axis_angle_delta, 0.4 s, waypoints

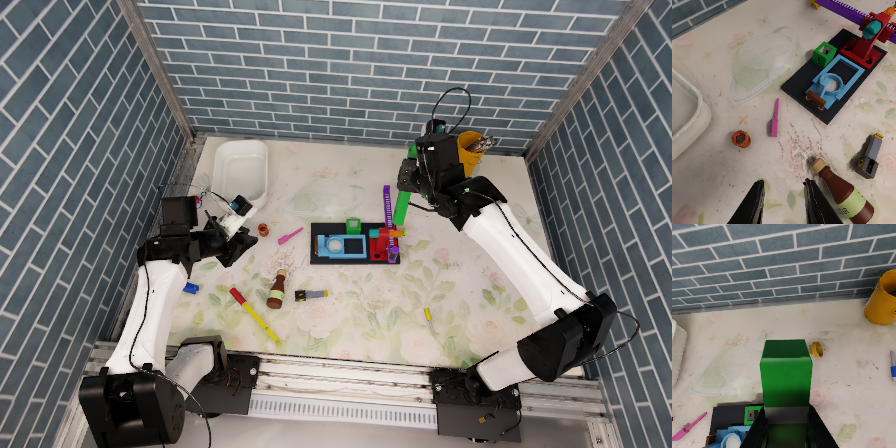R 416 -116 295, 78 13 -61, 4 -99 -16, 24. L 270 252 183, 55 -50 -67, -67 -74 0, 30. Camera -107 35 911, 51 2 -86, 7 -100 2

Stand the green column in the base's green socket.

right position: 0.9 3.7 3.6; rotation: 0.09 -0.99 -0.08 21.0; gripper: 1.3
left position: 0.0 0.0 0.0; gripper: 3.0
